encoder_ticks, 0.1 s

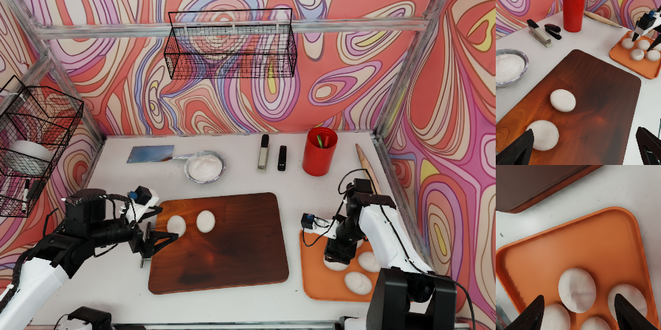R joints -5 81 54 -61 -12 -76, 237 -290 82, 6 21 -98, 94 -33 -2, 71. L joints -11 51 40 -29 39 21, 236 150 200, 46 -73 -51, -80 -59 12, 98. Camera -100 -99 854, 63 5 -78, 4 -100 -4
1987,2971,2666,1351,1908,1182,71,1921,2631,2502,1716,2488,2286,98

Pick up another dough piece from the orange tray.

1928,2967,2657,1331,1887,1053,71,1921,2631,2502,1716,2488,2286,99
